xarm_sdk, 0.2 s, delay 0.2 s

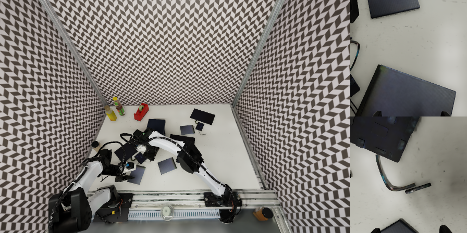R 237 101 55, -5 2 -100, 94 -33 -5, 49. L 133 213 54, 8 -69 -72, -99 -11 0, 50. Camera -112 -53 880, 64 1 -77, -1 -100 -2
right.set_servo_cartesian([236.5, 101.4, 55.3, -177.0, -0.3, 70.4])
right.set_gripper_position(452)
left.set_servo_cartesian([133.4, 213.1, 53.8, -179.9, -44.3, -84.0])
left.set_gripper_position(455)

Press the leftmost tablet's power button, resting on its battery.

right.set_servo_cartesian([240.1, 109.5, 47.7, -180.2, 0.2, 69.9])
right.set_gripper_position(441)
left.set_servo_cartesian([117.2, 211.8, 44.2, -180.5, -44.5, -84.0])
left.set_gripper_position(442)
